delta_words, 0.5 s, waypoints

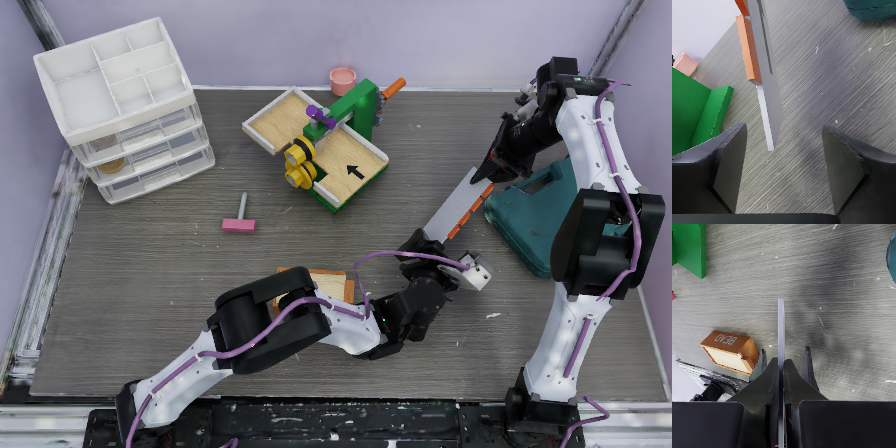R 258 825 559, -44 88 18, 81 47 -34, 3. L 178 903 466, 42 10 90, 70 60 -39, 56. Camera 980, 0 87 49, 100 0 0

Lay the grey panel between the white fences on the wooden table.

R left 1 up 17 away 5 tipaway 3 tipleft 2 close 3 L right 10 up 30 away 19 tipaway 3 ccw 2 tipright 7 close 1
